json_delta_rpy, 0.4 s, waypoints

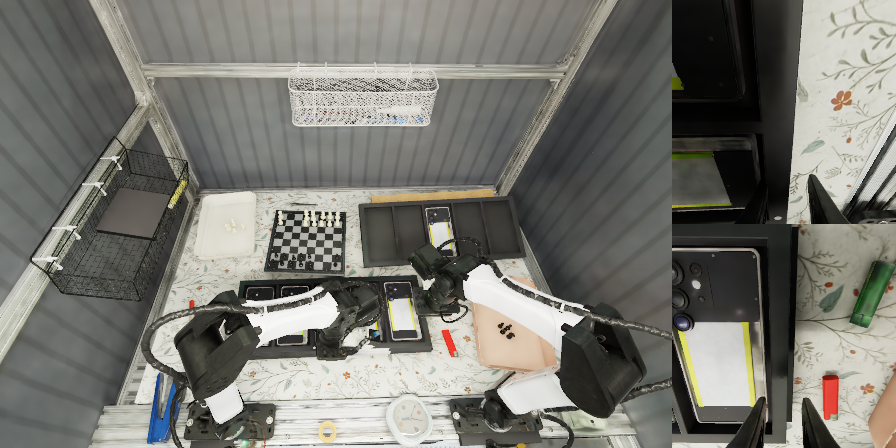R 230 -179 86, 15 0 -99, 2 -100 1, 29. L 144 79 53, -5 9 -99, -100 -3 5, 31. Camera -120 68 883, 63 -2 -78, -2 -100 0

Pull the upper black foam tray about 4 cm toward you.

{"right": {"position": {"x": 0.3, "y": 0.4, "z": 0.3}, "grip": 0.29}, "left": {"position": {"x": 4.3, "y": -5.1, "z": 0.5}, "rotation": {"roll": -3.9, "pitch": -2.9, "yaw": 0.1}, "grip": 0.18}}
